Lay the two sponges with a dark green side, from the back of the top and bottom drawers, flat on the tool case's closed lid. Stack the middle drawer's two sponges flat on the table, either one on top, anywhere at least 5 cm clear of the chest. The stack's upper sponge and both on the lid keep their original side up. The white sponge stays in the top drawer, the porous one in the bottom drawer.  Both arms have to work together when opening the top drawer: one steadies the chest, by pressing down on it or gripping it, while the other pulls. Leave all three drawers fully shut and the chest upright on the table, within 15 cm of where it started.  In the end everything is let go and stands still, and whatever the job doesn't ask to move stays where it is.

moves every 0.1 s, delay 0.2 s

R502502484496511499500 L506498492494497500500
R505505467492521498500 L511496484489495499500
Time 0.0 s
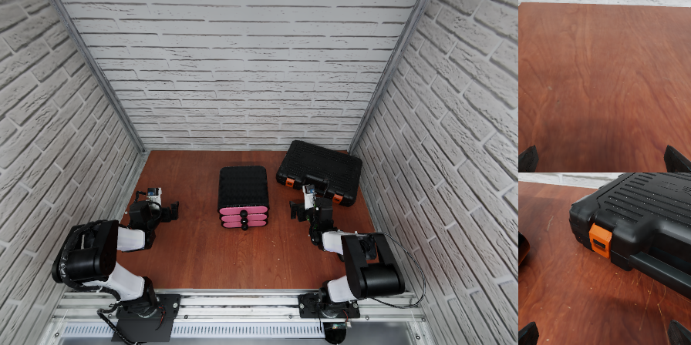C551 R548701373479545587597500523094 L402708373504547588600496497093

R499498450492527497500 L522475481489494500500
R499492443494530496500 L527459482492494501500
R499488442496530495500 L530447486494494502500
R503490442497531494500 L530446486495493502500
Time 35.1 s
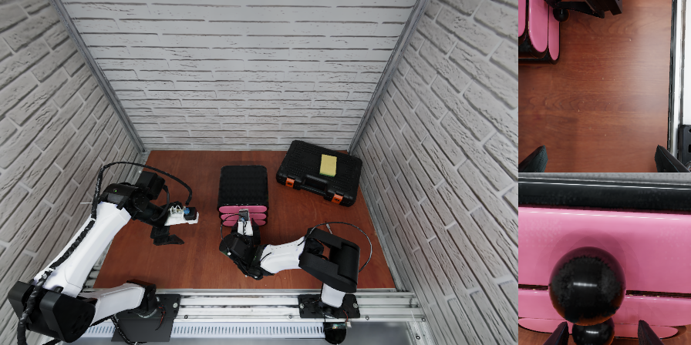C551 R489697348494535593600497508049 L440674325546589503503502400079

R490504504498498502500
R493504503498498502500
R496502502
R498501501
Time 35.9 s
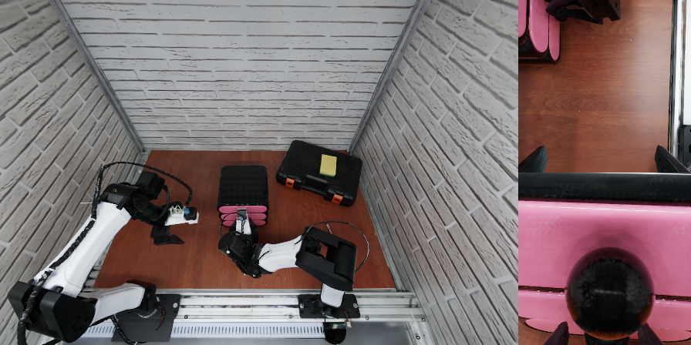C551 R486698348491537593599499510049 L440674325546589504503503400079

R500499501500500500474
R500499500500500500474
R503500496500502500486
R505501491500503500493
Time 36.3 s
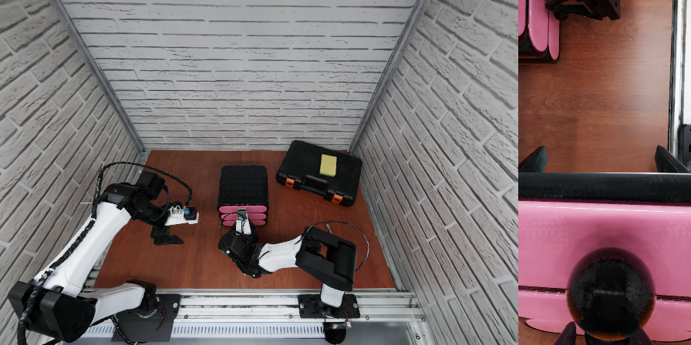C551 R487698349491537593600499510031 L440674325545589504503502400079

R509502477501504499493 L500500501
R514503463501506498492 L500500502500499500500
R517503450501505498490 L512501505500497500500
R520503445500505498490 L523501509500495500500
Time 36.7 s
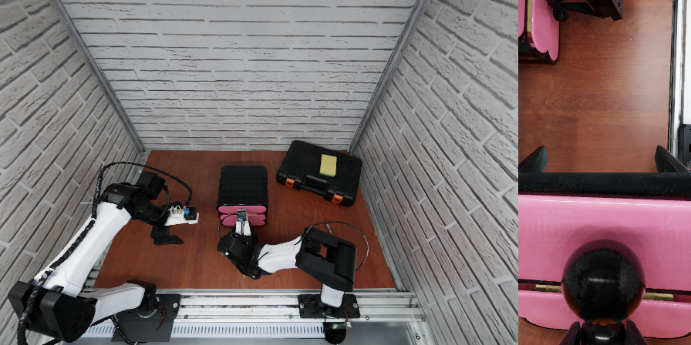C551 R486698344493536593600499508031 L439674325545589503503502400079

R522502445500505498490 L539502510500495499500
R524501446500505498490 L549502510500495499500
R524499448501505498490 L554502510500496498500
R522498449501505498490 L555501511501497498500
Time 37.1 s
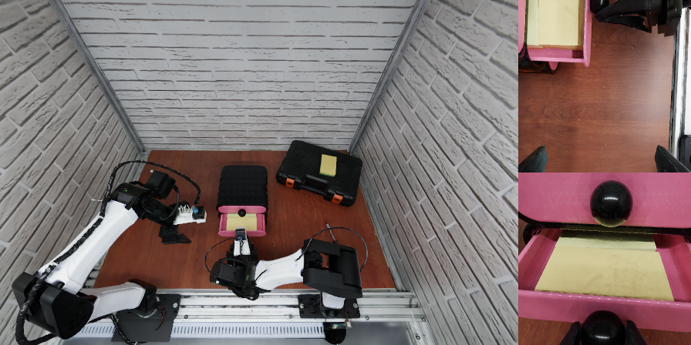C551 R486698327492536593600499509031 L449676326544590502504501400079

R518498459502505499490 L554498512502497498500
R515499468501504499490 L554494513503497497500
R510499479501502499490 L543493509503499497500
R504500485501500500490 L532494505502501498500
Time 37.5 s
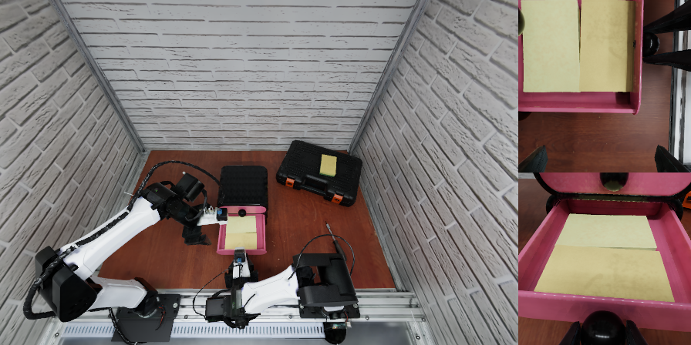C551 R486698311492537592600499509031 L465680326543590499502497400079

R504500491 L519493503502501498500
R504500495 L512492503502501498500
R504500496 L508491503503500497500
R504500497 L508491503503500497500
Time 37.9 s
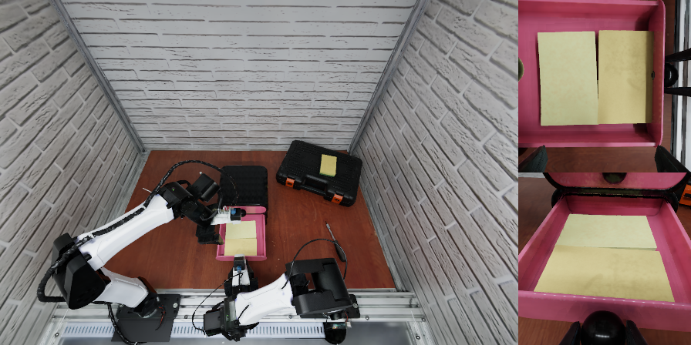C551 R486698308492537593600499509031 L471680327543590497501497400079

R504500497 L508491503503501498500
R504500497 L507491503503501498500
R504500498 L506492503502501498500
R504500500 L504496502
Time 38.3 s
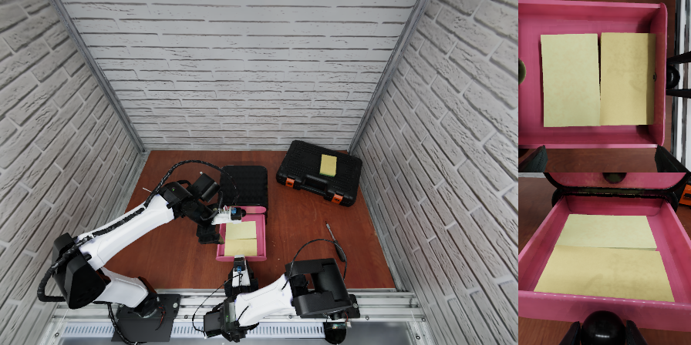C551 R487698307492537593600499509031 L472679327544590499501498400079

R503500501 L502499501
R503500502
R503500502
R503500502
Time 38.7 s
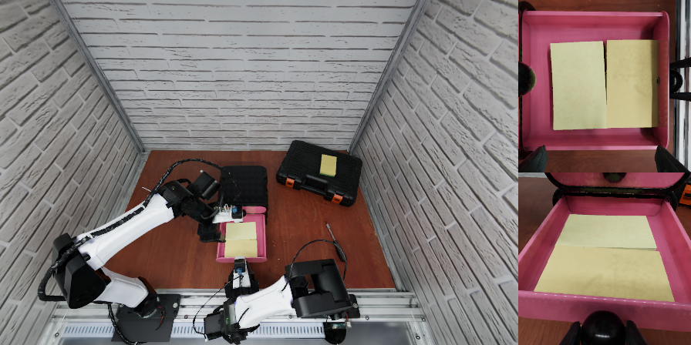C551 R487698307492537593600499509031 L473678328544590499501499400079

R503500502
R502500501
R502500501
R502500501
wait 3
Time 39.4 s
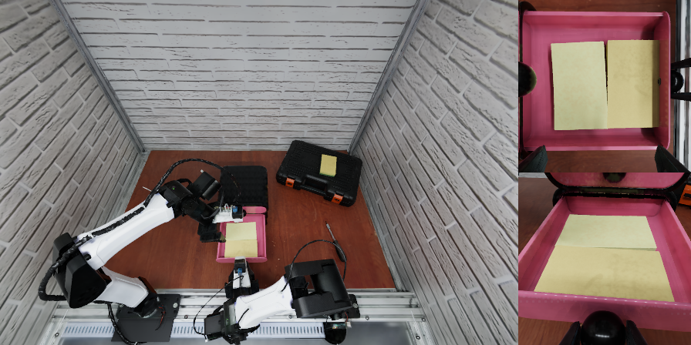C551 R487698307491536593600499510031 L473678328544590499501499400079

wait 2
L510506510502498498493
L520513520504495497493
L530526528504494496486
L534535532504494496490
L519541518501496500494
L502541503498498504500
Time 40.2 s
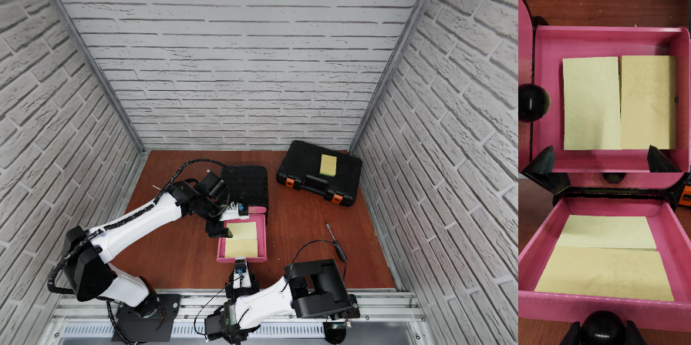C551 R487698307491536593600499509031 L481684334548588502504501400063

L495527497499499503500
L496514499
L497508501
L497506500
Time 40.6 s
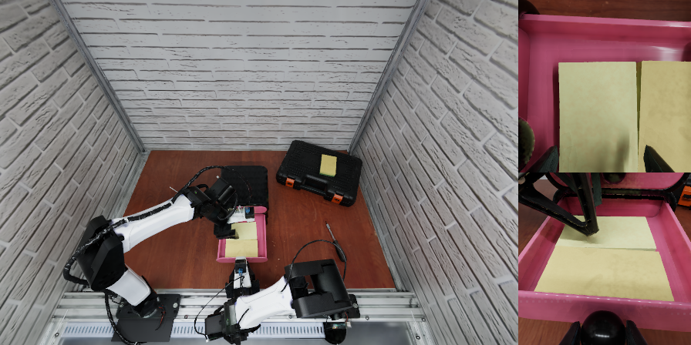C551 R487698307492536593600499509031 L482693335546589501505499400063

L496507499
L495507498
L495506498
L496504499
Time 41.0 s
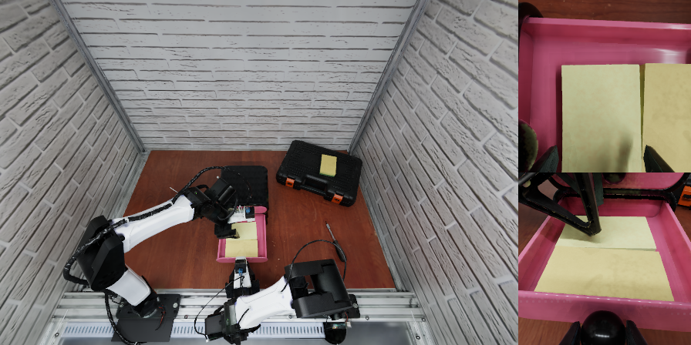C551 R487698307492536593600499509031 L482693335546589502505499400063

L498501500
hold
hold
hold
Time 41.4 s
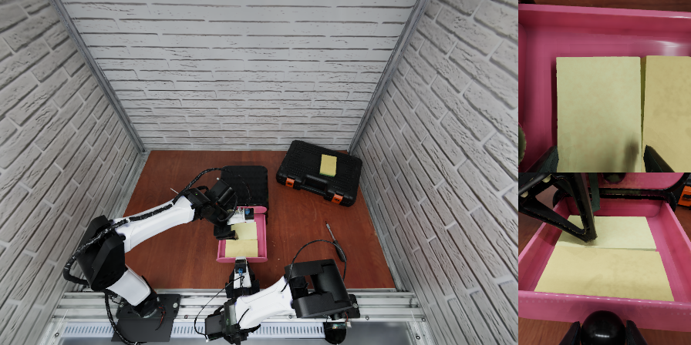C551 R487698307492536593600499509031 L481694335545589502505499400063

L501501502500498500500
L503503504501497499500
L503508503
L503512502501500499500
L503513501
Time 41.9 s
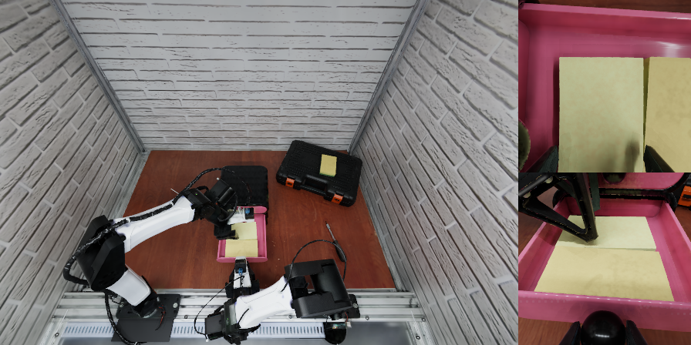C551 R487698307492536593600499509031 L481695335545589503507500400063

L503513502
L502513500500501500500
L500513498499501501500
L499509498
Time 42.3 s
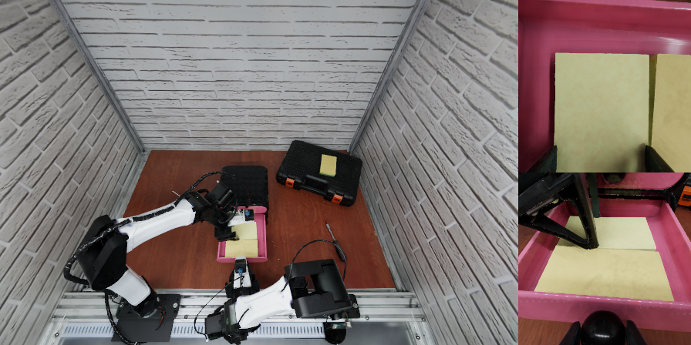C551 R487698307492536593600499509031 L481699335545589504508500400063

L500507498
L500505498
L500505498
L500505498
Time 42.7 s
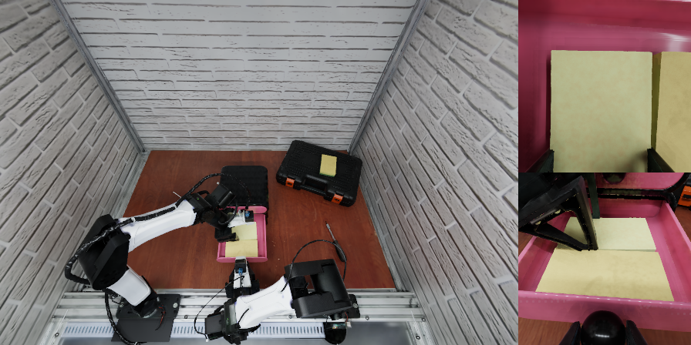C551 R487698307492536593600499509031 L481700335545589504508500400063

L500505498
L500505498
L500503498
L499502499
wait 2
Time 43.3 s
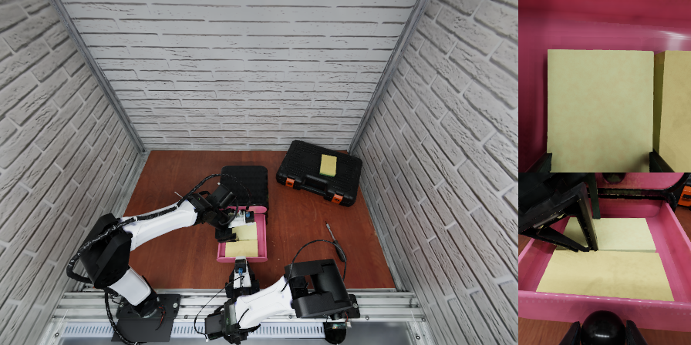C551 R487698307492536593600499509031 L482701335545589503507499400063

hold
L499500499500500500484
L499500499500500500484
L499500499500500500489
L500500500500500500490
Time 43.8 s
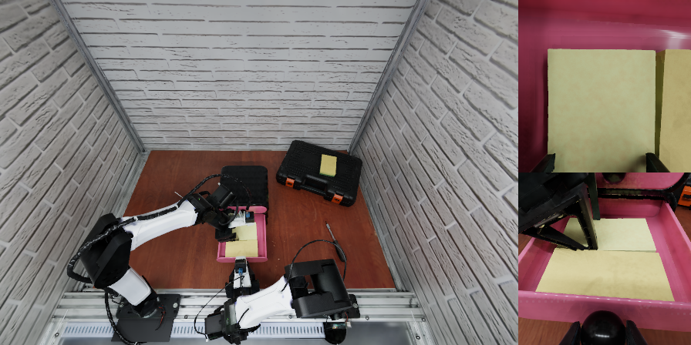C551 R487698307492536593600499509031 L481701335545589503507499400058

L500499500500500500490
L498497501499500501490
L497495503498501502490
L496488502498500502490
L497482501497499502490
L498476501
L499471501
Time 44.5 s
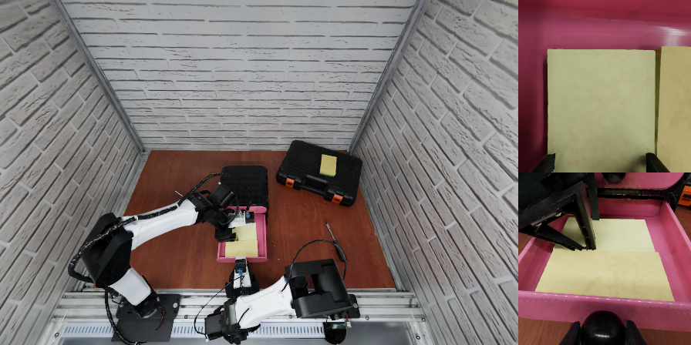C551 R487698307492536593600499509031 L481700334542591500506498400058

L499470494501497499490
L499469487502496498490
L491466480501499498490
L484465474499502499490
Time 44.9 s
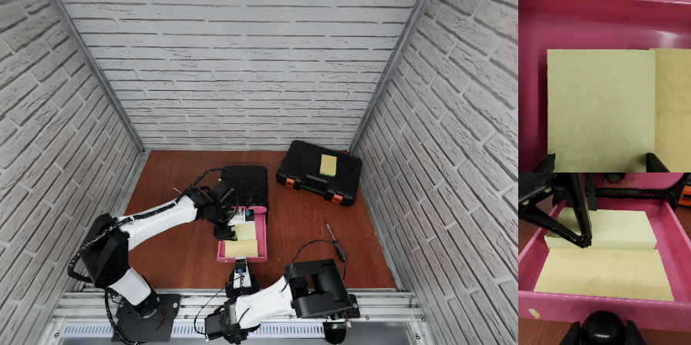C551 R487698307492536593600499509031 L480695333541591500507497400058

L477468483500501499490
L475470493500499498490
L482478497
L489484501
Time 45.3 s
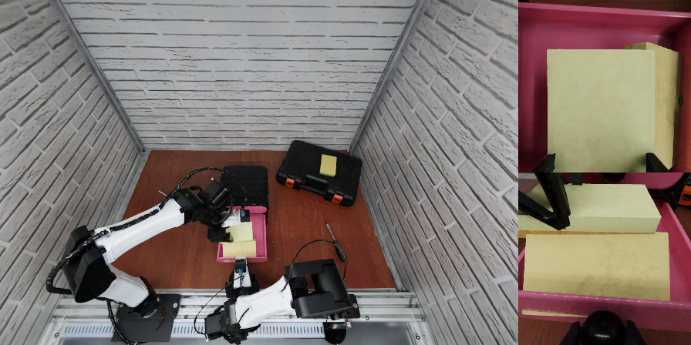C551 R487698307492536593600499509031 L476686328543590502506499400058

L498487500
L501487501501500496490
L502486502502500496490
L502486503502500496490
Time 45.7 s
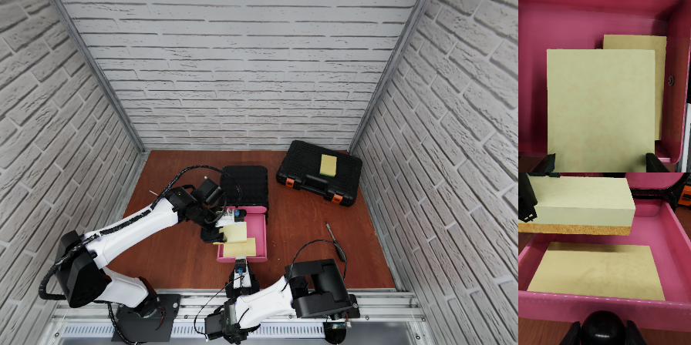C551 R487698307492536593600499509031 L472685328541591501507498400058

L502487503502500496490
L502489503502500497490
L502494501
hold
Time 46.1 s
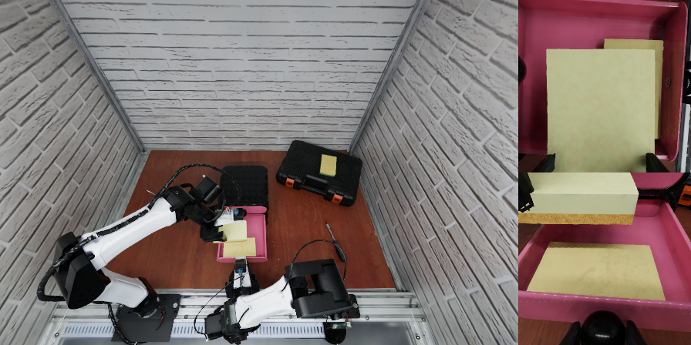C551 R487698307492536593600499509031 L473682328544590502507499400058

hold
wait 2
L484503496500503500490
L467505493500506500490
L443509489499508500490
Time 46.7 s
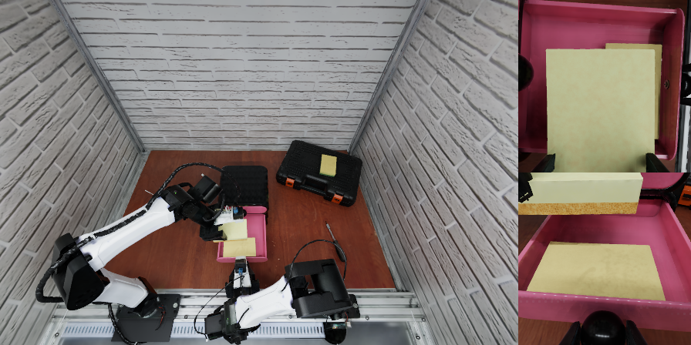C551 R487698307492536593600499509031 L473682328545589502506499400058

L429513485499509501490
L425519488499510501490
L426522491500512500490
L433534506502513500490
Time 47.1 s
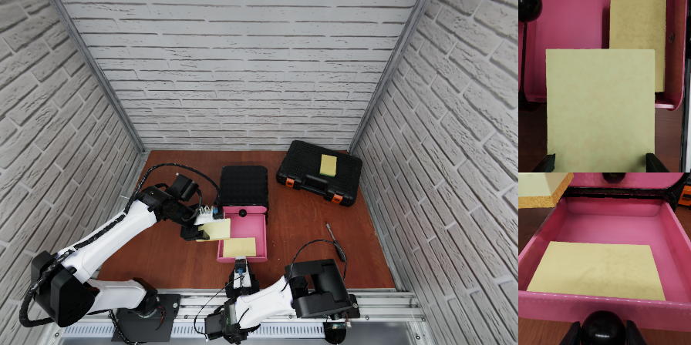C551 R487698307492536593600499509031 L452682329546589504506502400058

L440544517504514500490
L449555525503513501490
L454562531503511501490
L469561525503507500490
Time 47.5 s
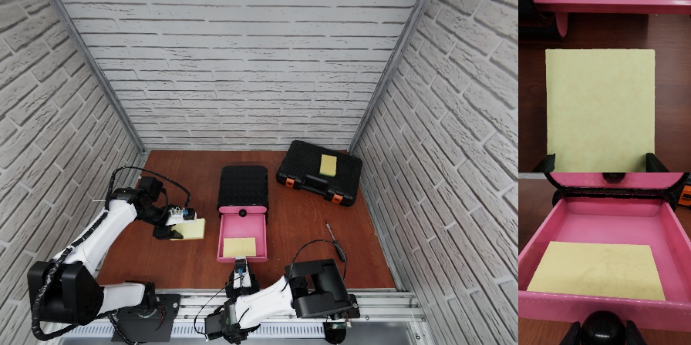C551 R487698307492536593600499509031 L429693335545589504503503400058

L481559518502503500490
L493551506500502500490
L498545500498500500490
L500533494497500499490
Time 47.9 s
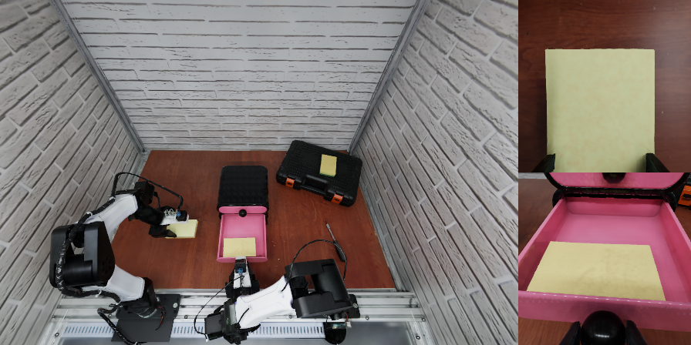C551 R487698307492536593600499509031 L421710342545589504499505400058

L500525489495500499490
L500516488494500499490
L501512486493499499490
L501511486494499499490
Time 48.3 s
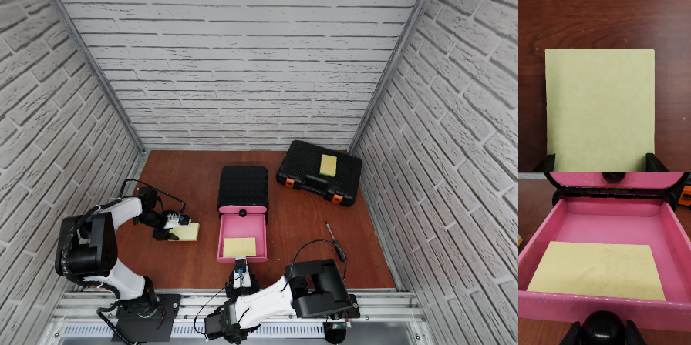C551 R487698307492536593600499509031 L421716343545589504499505400058

L501510486494499499490
L501510486494499499535
L501509488494499499535
L501509488494499499523
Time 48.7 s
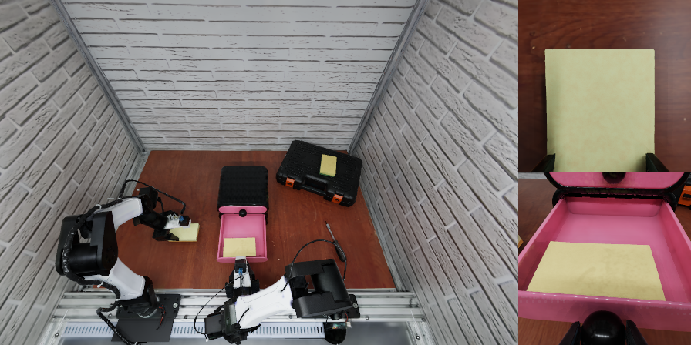C551 R487698307492536593600499509031 L421717342545589504499504400069

L501509487494499499500
L501508489494499499500
L501505492496500499500
L501502496
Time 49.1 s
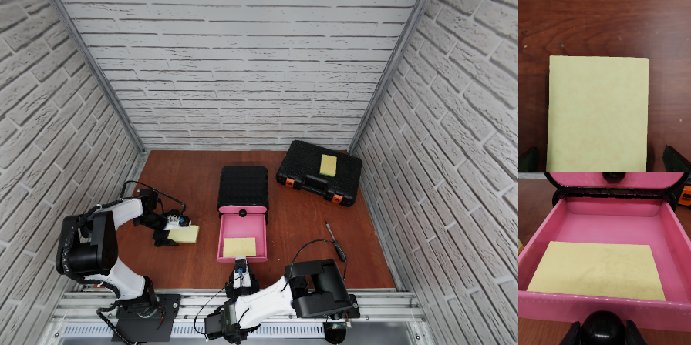C551 R487698307492536593600499509031 L421718340545589501499501400091

L501500497
L501500497
L501500497
L501500498
hold
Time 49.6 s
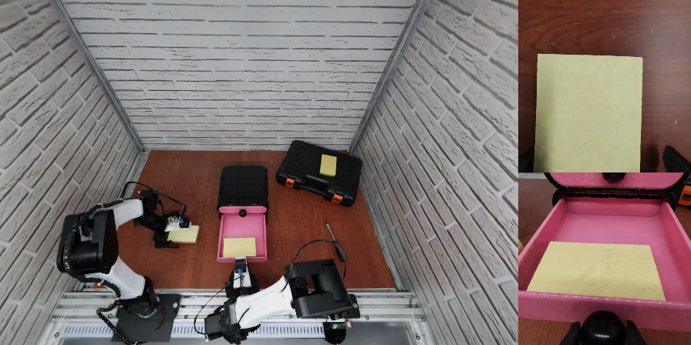C551 R487698307492536593600499509031 L421719339546589500499500400091

hold
hold
L501493495498500500500
L501485491495500500500
L502468489494499500500
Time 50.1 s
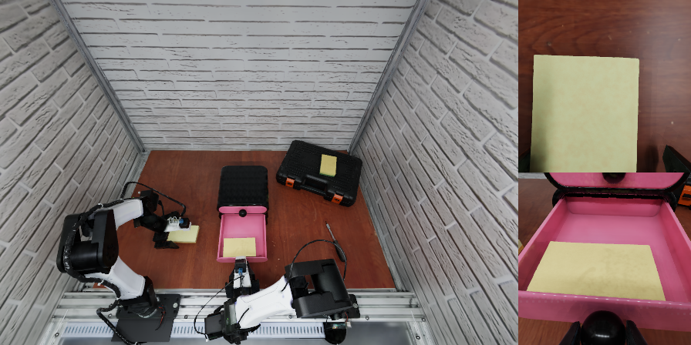C551 R487698307492536593600499509031 L421719339546589499499499400091

L503450491495498500500
L516437489498496501500
L530433482498494501500
L544436472497494502500
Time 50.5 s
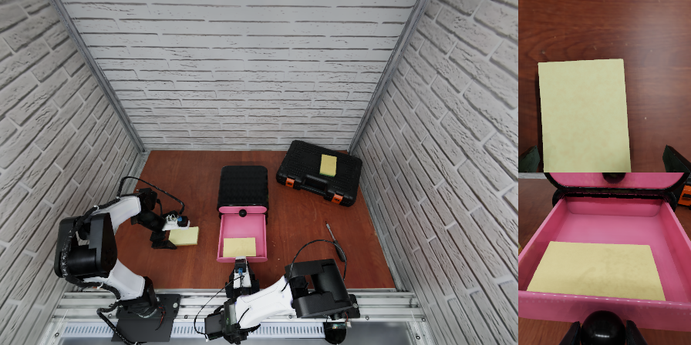C551 R487698307492536593600499509031 L422708337546589496501494400091

L548439470496493502500
L553446480499492501483
L557452490502491501483
L556467500504492500469
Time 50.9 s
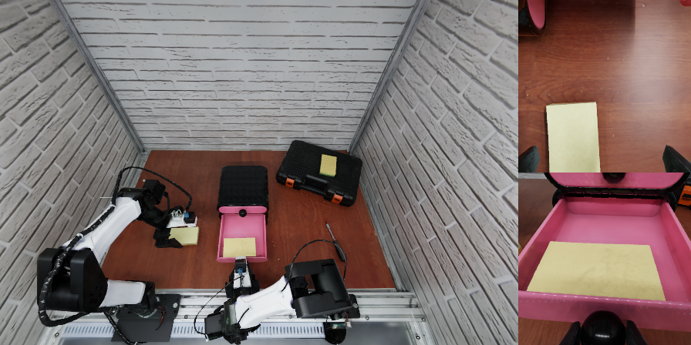C551 R487698307492536593600499509031 L437689328545589495501495400084

L552477507506493500478
L547484512507493501466
L547486516507494500477
L548487518508495500467
